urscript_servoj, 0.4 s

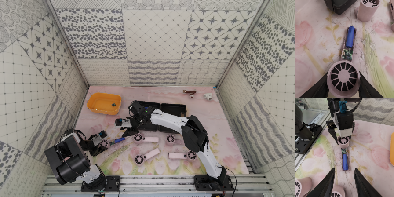R joints 54 131 109 -34 -37 -43, 253 200 112, -23 72 -66, 96 29 -1, 43. L joints 38 83 34 -45 39 98, 204 330 34, 33 -55 -77, -85 -53 1, 58. Camera -120 62 886, 64 -1 -77, -1 -100 1
servoj([0.9357, 2.2861, 1.8964, -0.5990, -0.6509, -0.7419]) # right
rq_move(133) # right
servoj([0.6632, 1.4533, 0.5888, -0.7901, 0.6810, 1.7180]) # left
rq_move(92) # left

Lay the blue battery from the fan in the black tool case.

servoj([0.9771, 2.4441, 1.9880, -0.5350, -0.6569, -0.7473]) # right
rq_move(130) # right
rq_move(143) # left
